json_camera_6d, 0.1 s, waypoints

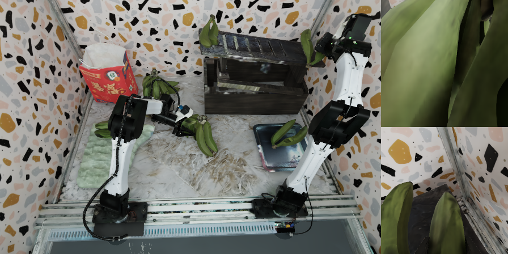R 533 -329 834, 14 -43 89, 88 46 8, 35. L 17 10 960, 93 37 7, -24 73 -64, 61. Camera 851, 0 -56 -83
{"right": {"position": [0.533, -0.329, 0.834], "rotation": [0.446, -0.778, -0.442, 0.884, 0.462, 0.078], "gripper": 0.035}, "left": {"position": [0.017, 0.010, 0.960], "rotation": [0.289, -0.574, -0.766, -0.243, 0.729, -0.639], "gripper": 0.061}}

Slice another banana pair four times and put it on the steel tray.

{"right": {"position": [0.525, -0.328, 0.850], "rotation": [0.442, -0.794, -0.417, 0.889, 0.450, 0.085], "gripper": 0.029}, "left": {"position": [0.017, 0.011, 0.959], "rotation": [0.289, -0.577, -0.764, -0.244, 0.727, -0.642], "gripper": 0.054}}
